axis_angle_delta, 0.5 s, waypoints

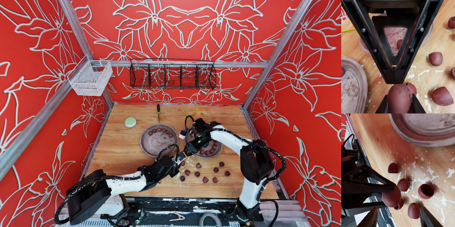R 260 -25 112, -31 66 -68, 55 -46 -70, 51. L 229 11 92, 60 -62 -51, -78 -59 -21, 29. Camera -92 60 861, 66 0 -75, 1 -100 1

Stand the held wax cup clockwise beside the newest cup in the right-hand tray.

right position: -0.4 0.0 1.2; rotation: 0.94 0.24 -0.24 2.8; gripper: 5.2
left position: 0.3 0.0 0.6; rotation: -0.73 -0.45 0.52 2.7; gripper: 2.3
